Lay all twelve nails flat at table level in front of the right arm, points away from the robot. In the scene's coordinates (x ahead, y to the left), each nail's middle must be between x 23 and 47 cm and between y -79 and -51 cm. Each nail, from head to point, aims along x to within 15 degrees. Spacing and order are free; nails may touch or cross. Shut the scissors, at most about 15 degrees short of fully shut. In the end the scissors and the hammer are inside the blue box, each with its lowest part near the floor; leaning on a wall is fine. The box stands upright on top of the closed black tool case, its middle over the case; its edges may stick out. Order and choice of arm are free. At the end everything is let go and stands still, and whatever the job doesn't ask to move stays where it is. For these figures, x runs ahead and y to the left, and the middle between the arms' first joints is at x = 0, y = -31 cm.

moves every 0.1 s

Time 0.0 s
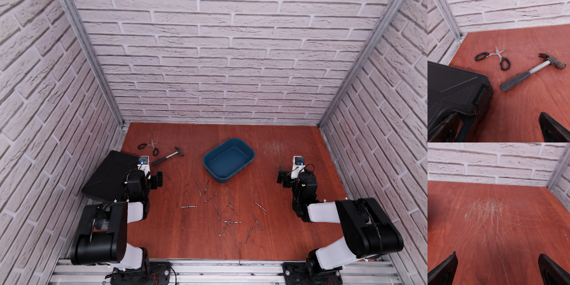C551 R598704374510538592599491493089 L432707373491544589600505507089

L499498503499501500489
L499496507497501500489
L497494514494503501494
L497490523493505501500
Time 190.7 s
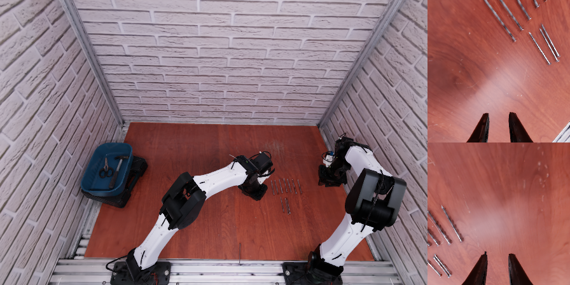C551 R630709353499600494596500472022 L551712342538592494570467437021

L462488510512527506500
L462489510512527506500
L462490509511528506500
L461490507511528507500
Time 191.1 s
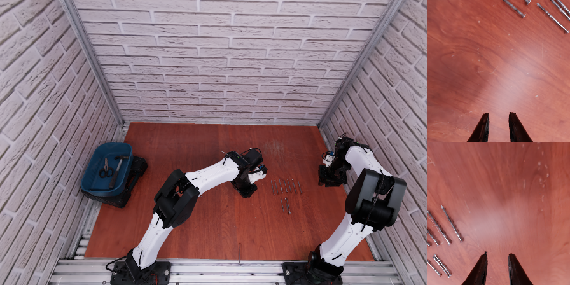C551 R630709353499600494596500472022 L542712346533594494555476420021

L461489508510528506500
L461489507510528506500
L461489507509529506500
L461489507509529507500
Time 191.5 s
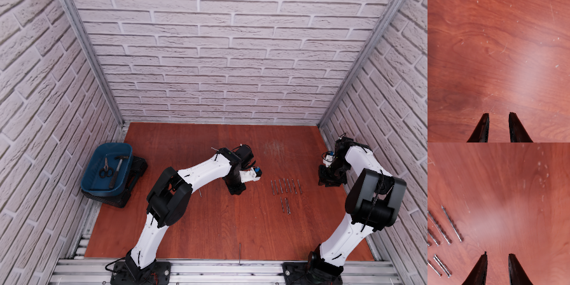C551 R630709353499600494596500472022 L532712349527596494533485407021

L461490506508529507500
L460491506508529507500
L460491505507529507500
L460491505506529507500
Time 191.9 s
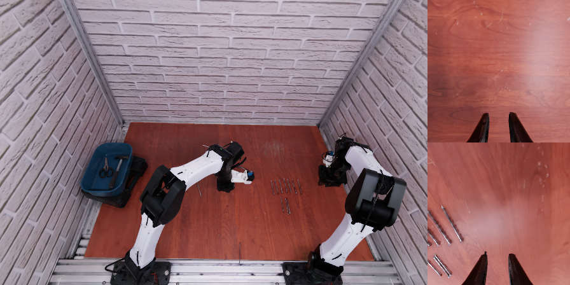C551 R630709353499600494596500472022 L520711353519598495503494400021

L460491505506529507500
L460492504505529507500
L460494504504530507500
L461495504504530507500
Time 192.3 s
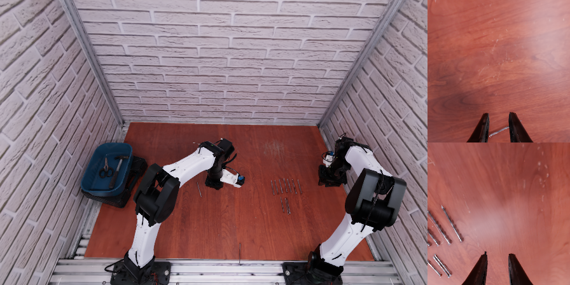C551 R630709353499600494596500472022 L510711356512599496476499403021

L461498503503530508500
L461500502503530508500
L464503501502529507500
L468504501502526507500
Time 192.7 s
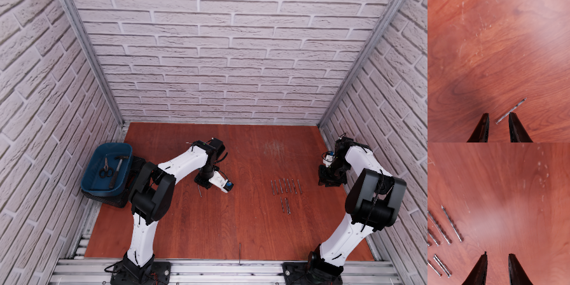C551 R630709353499600494596500472022 L500714358504600496450498413021

L476502501502522505500
L481502502502518504500
L485501501501515503500
L486501501501513503500
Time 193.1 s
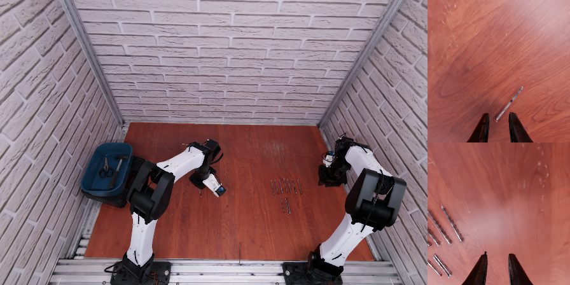C551 R630709353499600494596500472022 L496717359500600497435498424021

L488500500501510503500
L488501499500508503500
L489502498500507503500
L489502499499507503500
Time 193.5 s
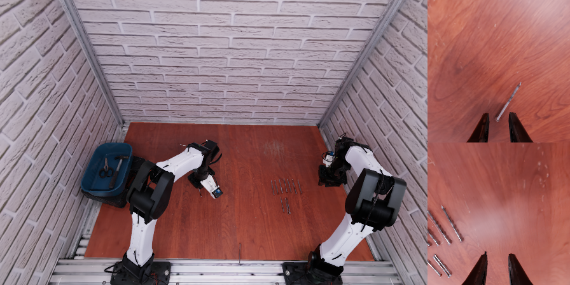C551 R630709353499600494596500472022 L494719360498600498428498430021

L489502498499506502500
L490502498499505502500
L491502497498503502500
L492500496498501502500
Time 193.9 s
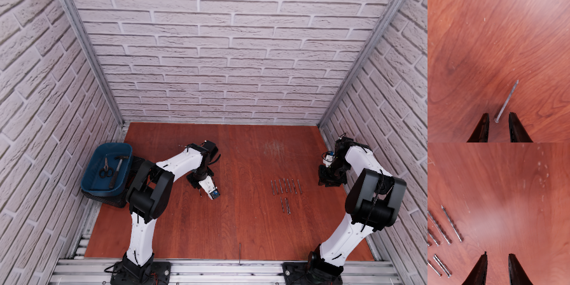C551 R630709353499600494596500472022 L493720361498600499425498434021

L493499496
L493498496
L493498496498499502500
L493499496498499502500
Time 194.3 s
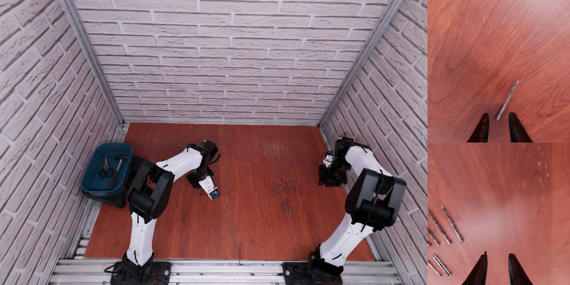C551 R630709353499600494596500472022 L493720361498600499424498435021

L494498496498499502500
L495499495
L497499495
L498499497
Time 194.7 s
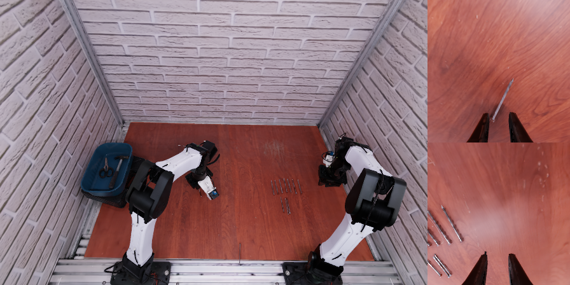C551 R630709353499600494596500472022 L491720360496600498425496435021

L499499498
hold
hold
L501498501
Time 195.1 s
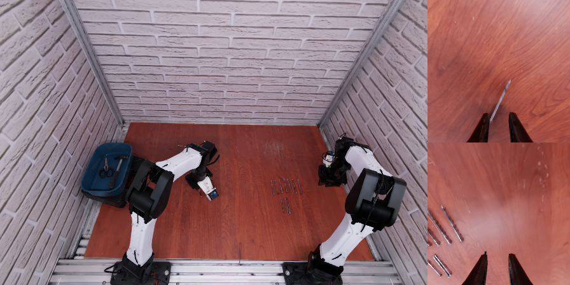C551 R630709353499600494596500472022 L491720359496600497425495435021

L501498501
L501498501
L501498501
L501498501
L501498501
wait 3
L500510501500499500509
L500521501500497500509
L500525501500498500506
L500525501
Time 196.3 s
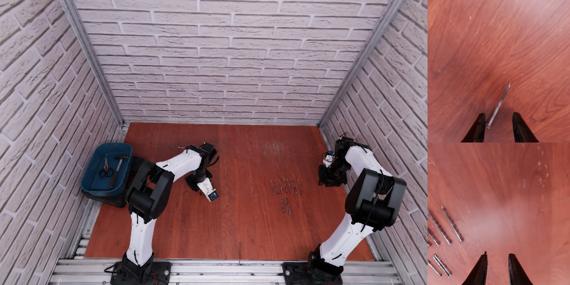C551 R630709353499600494596500472022 L491722359496600497425495434030

L501523503
L500523503
L500525501
L499528500
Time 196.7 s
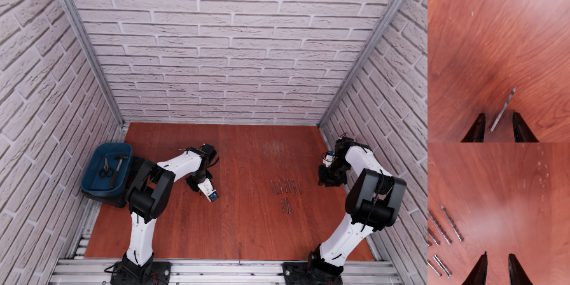C551 R630709353499600494596500472022 L491724360497600499425497434030

L498520499498499501483
L498512499498499501483
L499508500498499501477
L499508500498499501486
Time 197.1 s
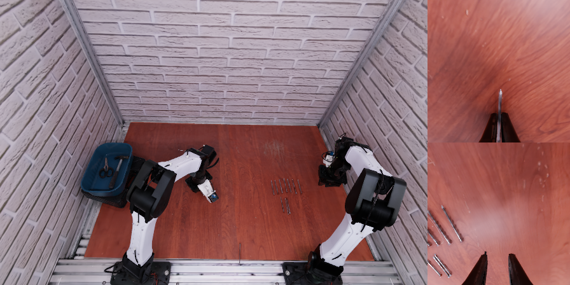C551 R630709353499600494596500472022 L491726360497600499425497433003

L499490500
L499473500
L499474500
L499482500
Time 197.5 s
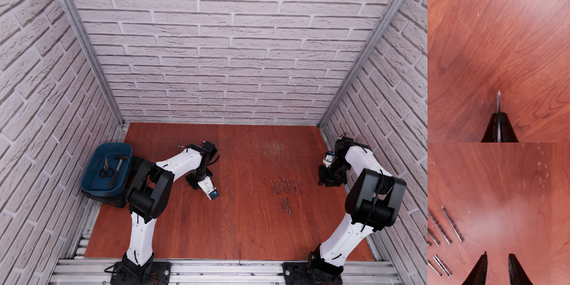C551 R630709353499600494596500472022 L491720360496600499426496433002

L498493497
L498500498
hold
hold
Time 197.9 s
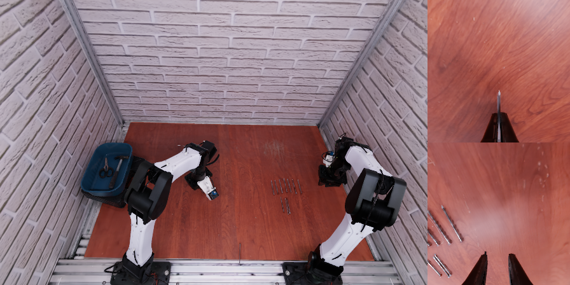C551 R630709353499600494596500472022 L491719359496600497426495433002

L501500502
L501501502
L500502501
L500503500
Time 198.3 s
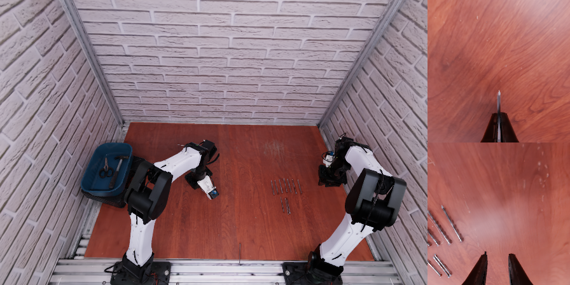C551 R630709353499600494596500472022 L491718360496600498426496433002

L500503500
L500503500
L500503500
L504498499500496499499
L507494499500492498499
L514489497499486497499
L521485494499482496499
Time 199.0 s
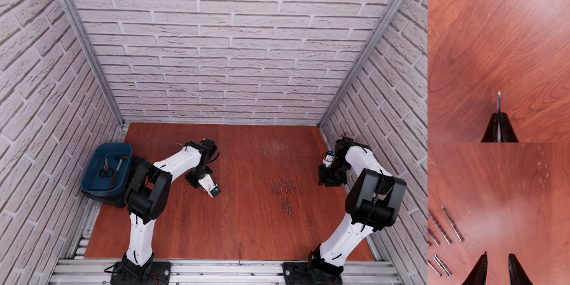C551 R630709353499600494596500472022 L492716361497600498433497426002

L528486491498478495499
L534489487497476494499
L536493486496474494499
L536496488496472494499
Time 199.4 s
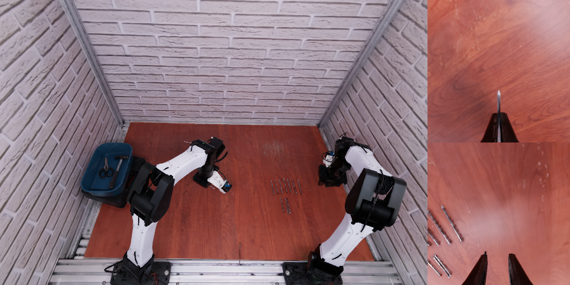C551 R630709353499600494596500472022 L501712359503600499450500413002

L536500488495471494499
L537503489495470494499
L538503489495470493499
L539503490495471493499
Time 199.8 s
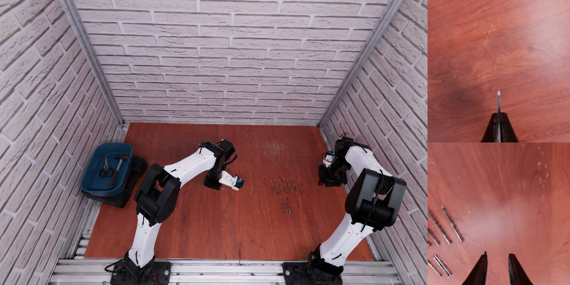C551 R630709353499600494596500472022 L510712355508600496476498403002

L539502492495471492499
L541501494496471492499
L541501494496471492499
L542501494495471492499
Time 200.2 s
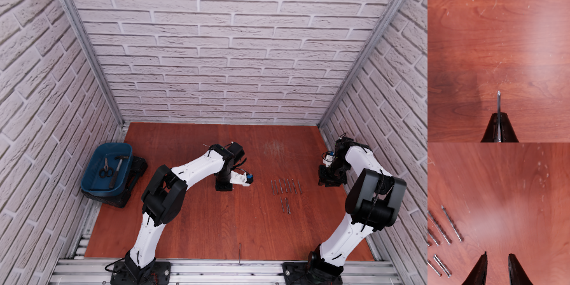C551 R630709353499600494596500472022 L520712352514599495503495400002

L542501493495471492499
L542502494495471492499
L542502493494471492499
L542501494494471492499
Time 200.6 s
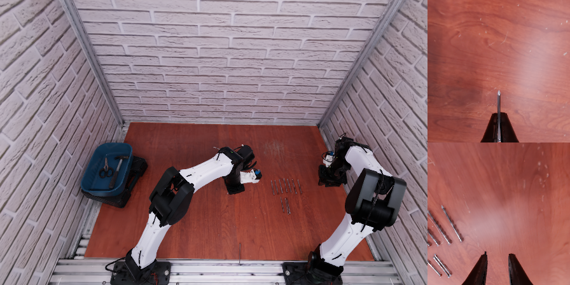C551 R630709353499600494596500472022 L531712349520598495529489405002

L542501494494471492499
L542501494493472492499
L543501494493472492499
L543501494493472492499
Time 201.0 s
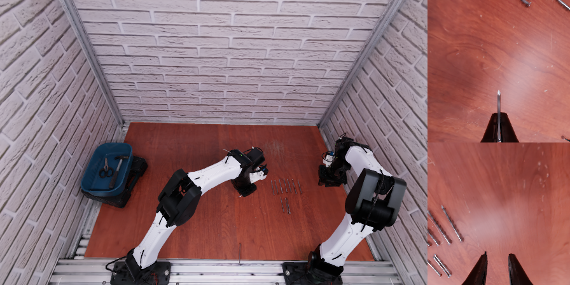C551 R630709353499600494596500472022 L540713347525597495550482415002

L542501494492472492499
L542501493492472492499
L542501494492473492499
L542501494492473492499
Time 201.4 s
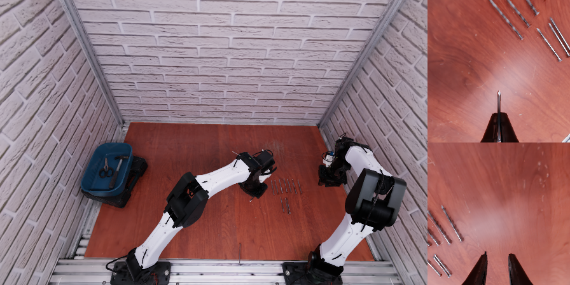C551 R630709353499600494596500472022 L551713344531595495570473434002

L542501493491473492499
L542501493491473492499
L541503493490474493499
L540504494490475493499
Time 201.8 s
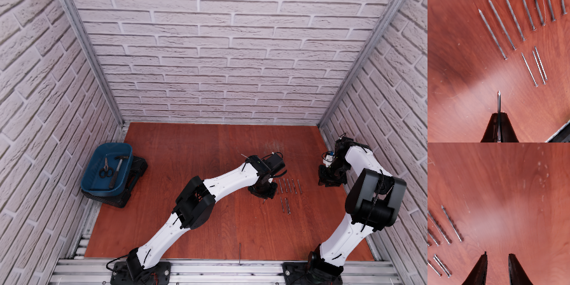C551 R630709353499600494596500472022 L564713342539592496583463459002

L537509493490475493499
L533513492490476494499
L531519493489476494499
L532522495489475493499
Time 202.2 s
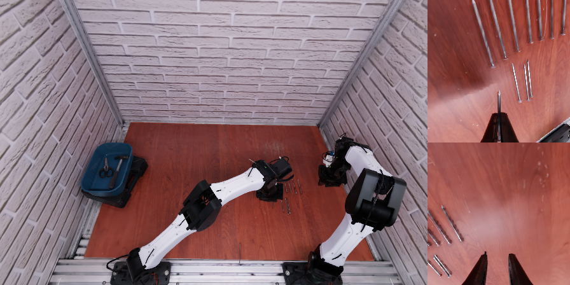C551 R630709353499600494596500472022 L572717339543590496589457484002

L528524497491478493499
L523524498493481493499
L519522499496488494499
L515522498498493496499
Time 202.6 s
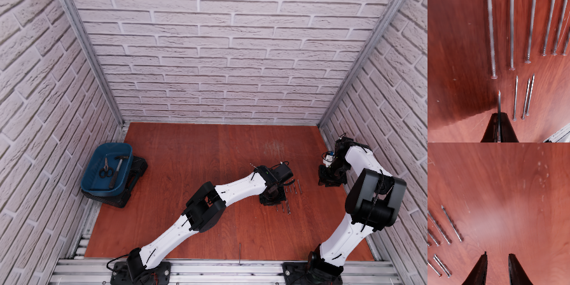C551 R630709353499600494596500472022 L577723339546589497589454504002

L513518499500497496499
L511517497501499497499
L509514497501501498514
L509510497501501498513
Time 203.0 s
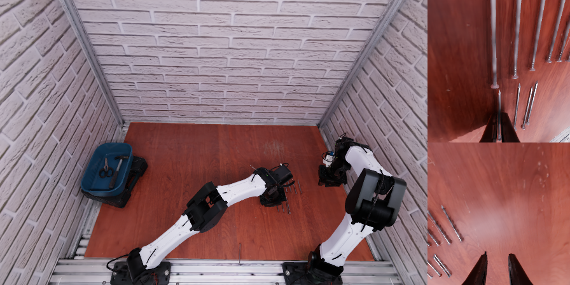C551 R630709353499600494596500472022 L578725339548588498588453507004

L506500496501501499518
L500493494501501500509
L497483493501501501505
L495474492
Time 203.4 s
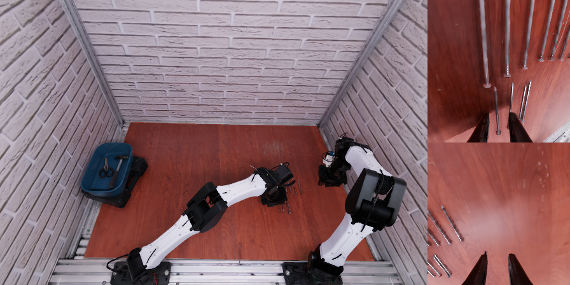C551 R630709353499600494596500472022 L579724339549587497587451507021

L493463491
L494451492
L499454495503501496500
L504460498504501495500
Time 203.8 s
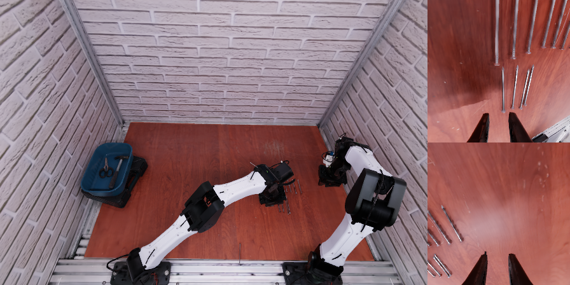C551 R630709353499600494596500472022 L575718336545589495589455508021

L506471499504501495500
L506480499504501496500
L506482499504501496500
L506482500504501496500
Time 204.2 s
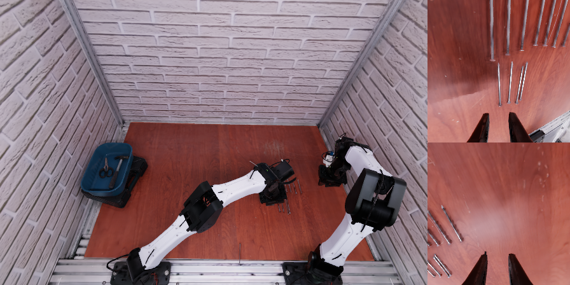C551 R630709353499600494596500472022 L575716336546589496589454507021

L506483500504501496500
L505486500503501497500
L503492502502500498500
L501499502
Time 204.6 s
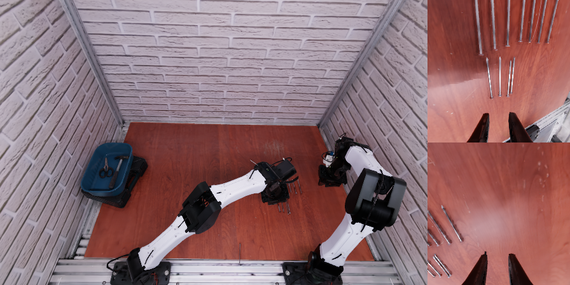C551 R630709353499600494596500472022 L576711336549587497587452506021

L501502502
L500502502
L500502501
L500502501
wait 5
L499503497
L493505487499501504500
L485508473499501508500
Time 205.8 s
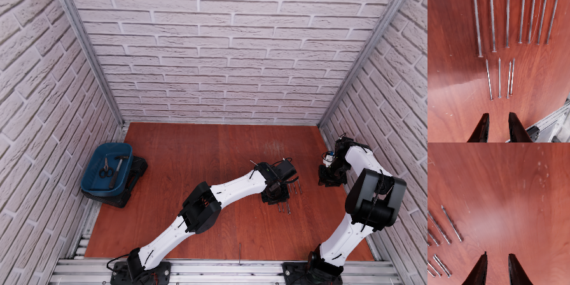C551 R630709353499600494596500472022 L576712336549587498587451505021

L473508457498501513500
L463504444498502515500
L453501438499502517500
L441503438500501519500
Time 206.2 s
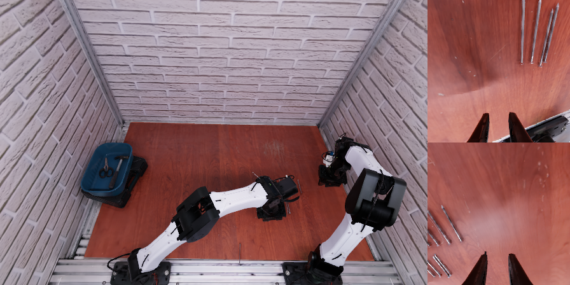C551 R630709353499600494596500472022 L565715317534594494594466501021

L432507442502501521500
L427511448503501521500
L426511455504500521500
L430510464504500519500
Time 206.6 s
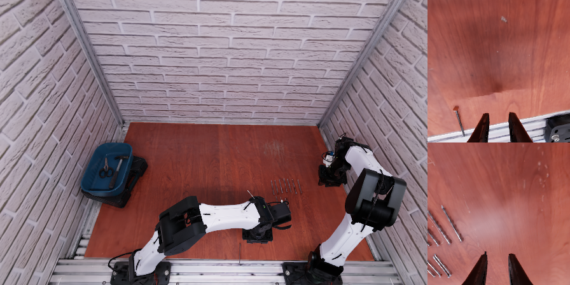C551 R630709353499600494596500472022 L545718299515599495599485497021

L441508474504500516500
L455506485503499512500
L471504494502498508500
L480503498501498506500
